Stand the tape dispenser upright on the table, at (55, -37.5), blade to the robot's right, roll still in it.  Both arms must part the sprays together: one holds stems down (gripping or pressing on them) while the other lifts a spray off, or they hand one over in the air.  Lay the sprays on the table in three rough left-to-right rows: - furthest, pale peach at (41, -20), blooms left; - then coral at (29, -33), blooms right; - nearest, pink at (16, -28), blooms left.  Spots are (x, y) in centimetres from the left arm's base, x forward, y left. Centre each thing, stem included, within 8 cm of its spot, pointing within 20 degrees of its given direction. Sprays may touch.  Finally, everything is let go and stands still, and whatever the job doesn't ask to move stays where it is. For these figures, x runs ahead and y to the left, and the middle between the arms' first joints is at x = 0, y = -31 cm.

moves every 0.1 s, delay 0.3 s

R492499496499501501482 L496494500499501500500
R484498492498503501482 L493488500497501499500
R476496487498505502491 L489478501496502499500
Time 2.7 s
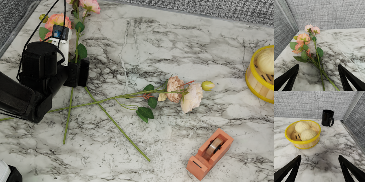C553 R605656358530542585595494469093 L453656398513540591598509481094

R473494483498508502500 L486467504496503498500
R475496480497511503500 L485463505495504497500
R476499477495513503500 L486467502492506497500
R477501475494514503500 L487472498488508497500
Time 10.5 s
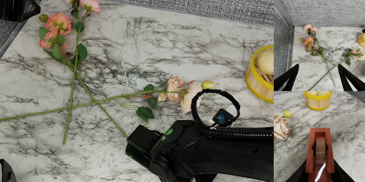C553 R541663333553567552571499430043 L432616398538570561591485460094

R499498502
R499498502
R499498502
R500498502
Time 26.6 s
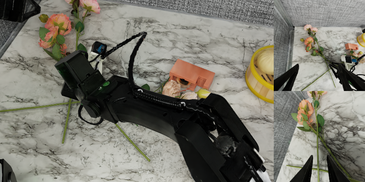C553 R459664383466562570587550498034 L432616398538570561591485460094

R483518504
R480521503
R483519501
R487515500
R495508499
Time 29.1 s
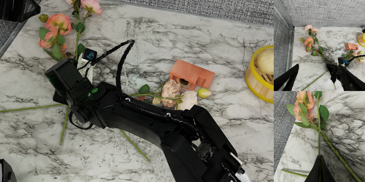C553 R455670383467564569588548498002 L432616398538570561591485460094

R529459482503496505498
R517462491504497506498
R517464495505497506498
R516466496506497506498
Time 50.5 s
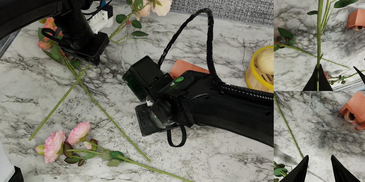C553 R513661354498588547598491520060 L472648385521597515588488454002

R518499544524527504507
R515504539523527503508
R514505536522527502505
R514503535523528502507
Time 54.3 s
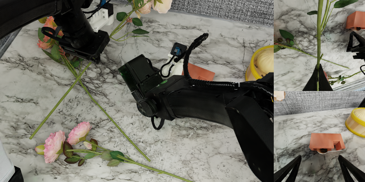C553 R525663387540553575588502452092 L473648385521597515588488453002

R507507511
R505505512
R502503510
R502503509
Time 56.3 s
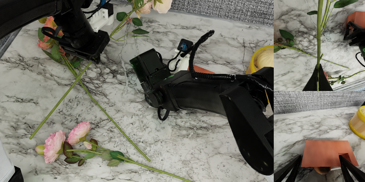C553 R531669394542554573587500451092 L473648385521597515588488453002

hold
R502500499
R502500499500500500460
R502501499500500500460
R501501499500500501460
R501501499500500501460
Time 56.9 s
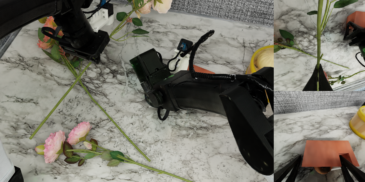C553 R531669394542554574587499451077 L473648385521597515588488453002

R501501499500500501460
R501498499
R501495499
R501489499
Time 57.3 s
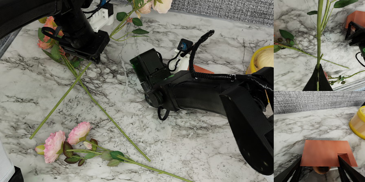C553 R531669394542554573587499451078 L473648385521597515588488453002

R501483499498500501490
R501476498496500503490
R501470498493500504490
R500464498490500506490
R500459497488500507490
R500456496487500508490
R500455496487501509490
R502459497492502507490
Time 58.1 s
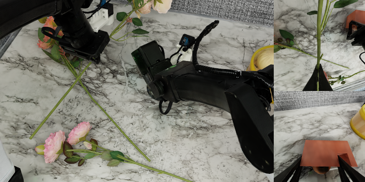C553 R531668394538564567588498452078 L473648385521597515588488453002

R504468497497502504490
R504479495
R503480496
R502477500503502500490
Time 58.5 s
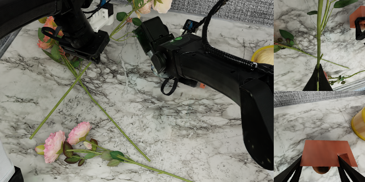C553 R530661394532574558588499453078 L473648385521597515588488453002

R502476502505502500490
R501475503505502500490
R500475505506502500490
R500475505506501500490
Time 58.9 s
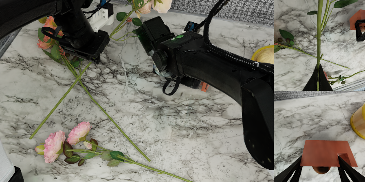C553 R531663392533577555588496453078 L473648385521597515588488453002

R501479504506501500490
R501485503504501500490
R501494502
R500503501
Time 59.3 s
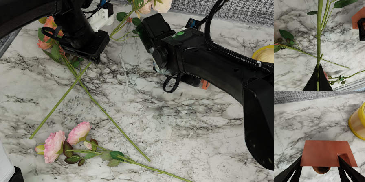C553 R531658393533575557587499451078 L473648385521597515588488453002

R500507500
R499507500
R499506500
R499506500
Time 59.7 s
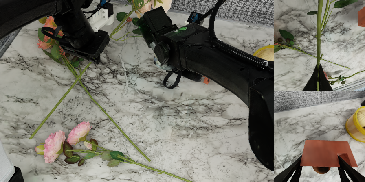C553 R531655393533574559587500451078 L473648385521597515588488453002

R500506500
R500506500
R500506500
R499506500
R502506493496502503490
R504506486494504505490
R506505476490506509490
R508504468487507512490
R511501462485508515490
R513495458484510518490
R513491458485511519490
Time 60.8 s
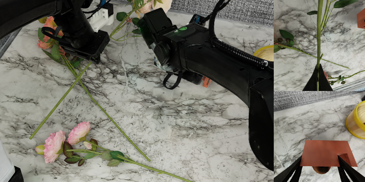C553 R531657390532578554585502447078 L473648385521597515588488453002

R511491458484511520490
R509495458483510521490
R508499458482509521490
R506501460482509521490
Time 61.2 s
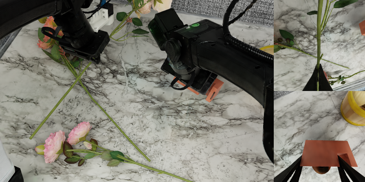C553 R535656381524588542577509437078 L473648385521597515588488453002

R504500462482509521490
R501500466481508521490
R499500468481508522490
R497500471480508522490
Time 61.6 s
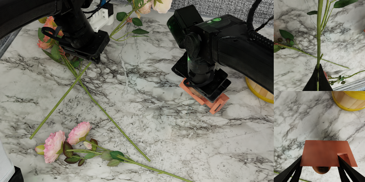C553 R538656373512595529568514428078 L473648385521597515588488453002

R496499472479508522490
R494498474478508521490
R492497476478508522490
R490500479478508522490
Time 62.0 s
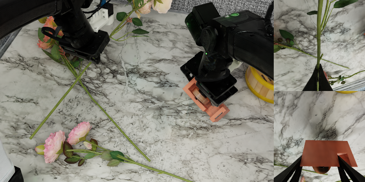C553 R540657369497599516558515420078 L473648385521597515588488453002

R490507477475508522490
R490511476474508521490
R489509475473509522490
R488506475474509523490
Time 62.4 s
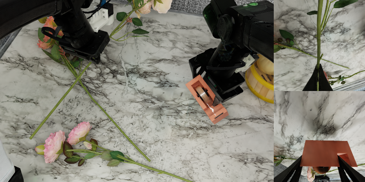C553 R540655369482598508549516414078 L473648385521597515588488453002

R487504476475510524490
R487505477478508521490
R487506478482506517490
R486507479484504515490
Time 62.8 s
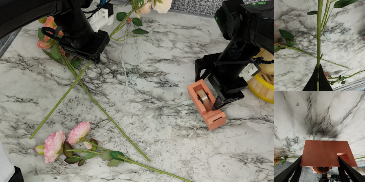C553 R541658368468595496539509408078 L473648385521597515588488453002

R486508479485503514490
R488511479485503513490
R490514478484503512490
R491512478485503511490
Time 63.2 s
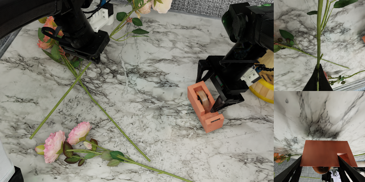C553 R540659367460591493535508406078 L473648385521597515588488453002

R490509479486503511490
R490505479486502510490
R490503480487502510490
R490503480487502510490
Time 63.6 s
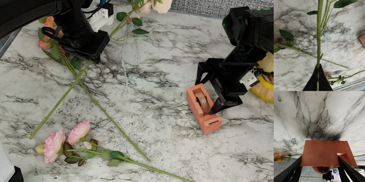C553 R540661367458590491533506406078 L473648385521597515588488453002

R490503480487502510490
R491503480488501509490
R492501482489501507490
R492498487493501506490
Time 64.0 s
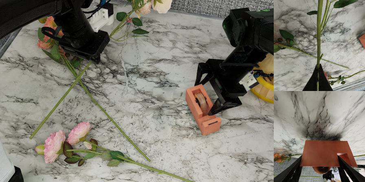C553 R540662367456589490532505405078 L473648385521597515588488453002

R493495493496500505490
R495495497498500503490
R497496499
R499497501
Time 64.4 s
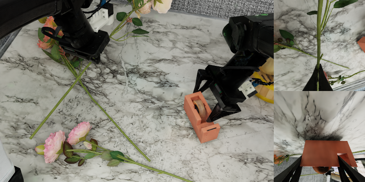C553 R538663362452586483531498405078 L473648385521597515588488453002

R499498503
R500498503
R500498503
R500498503
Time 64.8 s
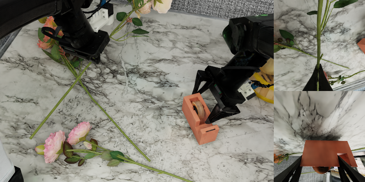C553 R538663361450585481531497405078 L473648385521597515588488453002

R500499503
hold
hold
hold
hold
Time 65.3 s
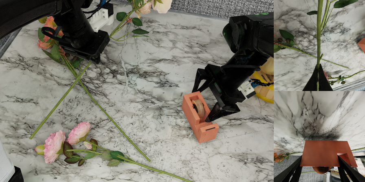C553 R537662362450585482531498405078 L473648385521597515588488453002

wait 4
R500504500
R500508500
R500508500
R501510500
R501511500
R501512499
R501513497
